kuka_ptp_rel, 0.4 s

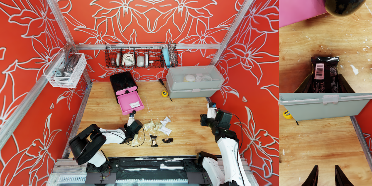R joints -18 45 35 -30 -10 -9, 264 -362 164, 77 -8 -64, -10 -100 0, 31. L joints -49 87 29 3 -30 -37, 267 128 19, 70 -3 -72, -4 -100 0, 41. Camera -122 69 874, 64 0 -77, 0 -100 -1

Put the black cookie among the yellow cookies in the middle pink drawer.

R: GRIP(30.1)
L: PTP_REL {A1 -0.01, A2 -3.87, A3 3.72, A4 -7.29, A5 -0.02, A6 -0.01}
L: GRIP(40.1)
